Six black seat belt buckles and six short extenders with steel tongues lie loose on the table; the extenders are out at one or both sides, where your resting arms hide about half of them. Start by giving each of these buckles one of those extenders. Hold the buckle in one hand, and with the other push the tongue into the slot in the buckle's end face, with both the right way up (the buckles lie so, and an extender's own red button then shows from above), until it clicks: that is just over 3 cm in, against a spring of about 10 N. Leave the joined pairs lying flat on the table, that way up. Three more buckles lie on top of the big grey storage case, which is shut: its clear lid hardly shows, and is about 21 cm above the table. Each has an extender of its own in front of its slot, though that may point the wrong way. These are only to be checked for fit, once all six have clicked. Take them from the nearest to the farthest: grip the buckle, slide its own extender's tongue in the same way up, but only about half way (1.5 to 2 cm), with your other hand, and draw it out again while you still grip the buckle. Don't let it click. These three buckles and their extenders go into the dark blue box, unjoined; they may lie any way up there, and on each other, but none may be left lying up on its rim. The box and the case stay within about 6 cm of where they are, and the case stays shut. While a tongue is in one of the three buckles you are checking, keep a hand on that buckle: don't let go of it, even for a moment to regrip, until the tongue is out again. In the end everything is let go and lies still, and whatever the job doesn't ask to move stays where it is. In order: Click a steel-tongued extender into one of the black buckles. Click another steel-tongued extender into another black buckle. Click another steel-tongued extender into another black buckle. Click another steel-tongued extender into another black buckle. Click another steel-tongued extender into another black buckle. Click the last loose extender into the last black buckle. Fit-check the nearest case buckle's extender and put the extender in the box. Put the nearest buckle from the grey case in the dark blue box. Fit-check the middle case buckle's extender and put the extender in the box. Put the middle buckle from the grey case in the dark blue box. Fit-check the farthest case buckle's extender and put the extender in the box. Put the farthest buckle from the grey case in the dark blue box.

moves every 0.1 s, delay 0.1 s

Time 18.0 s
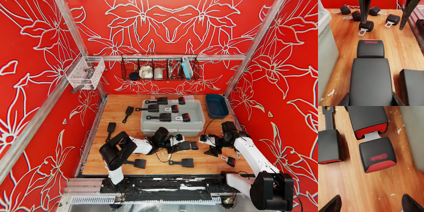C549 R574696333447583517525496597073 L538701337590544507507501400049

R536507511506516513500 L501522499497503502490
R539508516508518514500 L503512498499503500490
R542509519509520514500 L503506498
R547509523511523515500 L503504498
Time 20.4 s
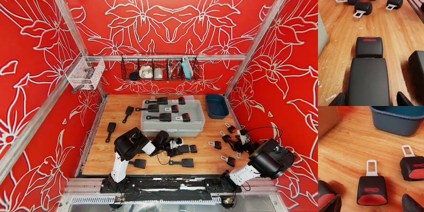C549 R626704354463550579591502541073 L538715336589545503504499400066

L485464502503500498500
L481451502505500496500
L470455498507502500500
L459467492508503505500
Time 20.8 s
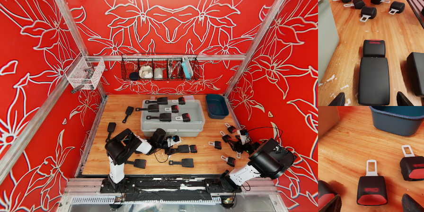C549 R626704354463550579591502541073 L532704338589544508508503400066

L447481488509505512500
L440490485510505516500
L436497480509507518500
L434503475506508518500
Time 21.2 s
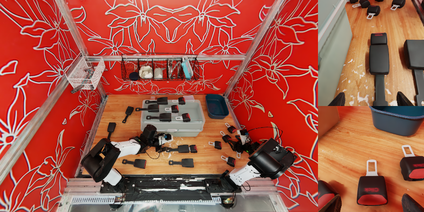C549 R626704354463550579591503541073 L514697338584553515508515401066

L434510469502509518500
L435513464498510518500
L438514459495511516500
L440512458493511515500
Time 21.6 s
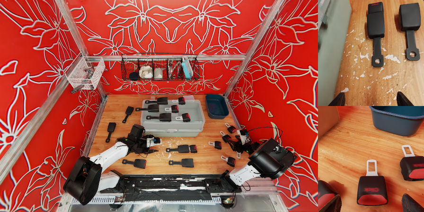C549 R625704354463550579591503541073 L495698335574565516504520402066

L441513454490511514500
L442514451488512513500
L447512451487512511500
L451510453488513509500
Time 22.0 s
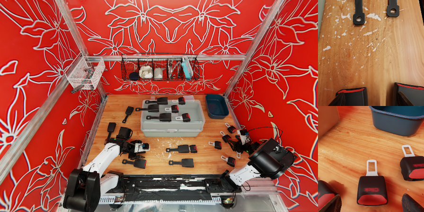C549 R625704354463550579591503541073 L471705324562579507499509400066

L465505461490512507500
L476502468492512504500
L490497478496510502500
L497494487498507500500
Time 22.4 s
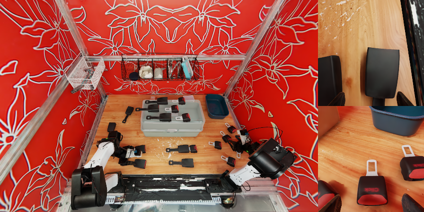C549 R625704354463550579591503541073 L461708316556583496492501400066

L500493492499505499500
L501493495499503499500
L501493496
L502493497
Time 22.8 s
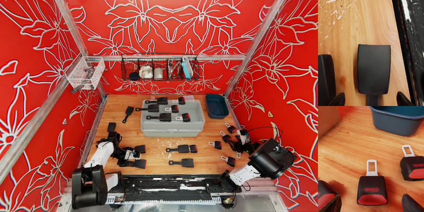C549 R625704354463550579591503541073 L461708314556583494488501401066

L502493497
L502495498
L502497498
L501498500
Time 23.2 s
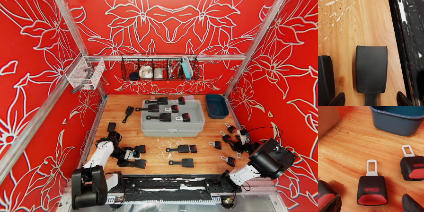C549 R625704354463550579591503541073 L461707314556583493488500401066

hold
hold
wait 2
R498509505 L504509500
R496519510 L508518500500501499500
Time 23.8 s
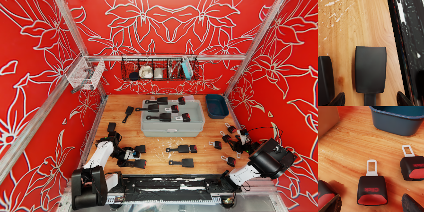C549 R626705354464549579591502541073 L461706314556583493488500401066

R495527514 L511526499500502499500
R496527518500499498500 L512532497
R500518518501500497500 L510527500
R503513515501501497500 L508521502
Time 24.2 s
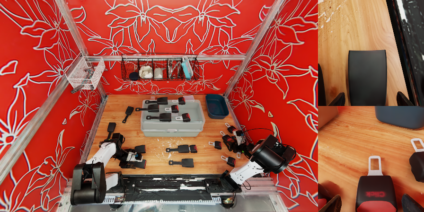C549 R624712358462548579591501542073 L464714312556582490483499401066

R500512507 L505512504
R498513502496502501500 L504508502
R497514498495502501500 L503506500
R497514496494502501500 L502506497
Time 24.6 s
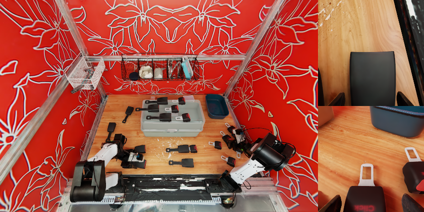C549 R625712361463546581591498542073 L465715314556583493484502401066

R496514496493501502500 L502506496
R496514495493501502460 L502506495497499499460
R496514496493501502460 L502504496498499499460
R495514495493501502460 L501502498499499500460
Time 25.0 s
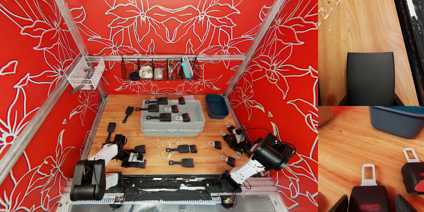C549 R625712361464546581591497542049 L465716314556582492485501401048

R495514495493501503460 L500502498499500500460
R495514495493501503460 L500502498500500500460
R495514495493501503460 L500502498500500501460
R495514495493501503490 L499502498
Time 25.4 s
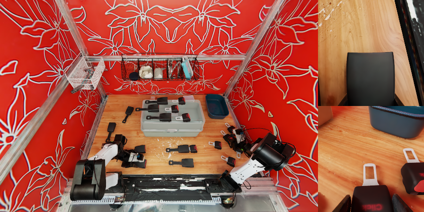C549 R625712361464545581591497542049 L466716314557582492486500401048

R495514495493501503490 L499502498
R499496499495501500490 L498492505504501501490
R504479502498501497490 L498482512507501501490
R499463500498499496490 L499475511507501501490
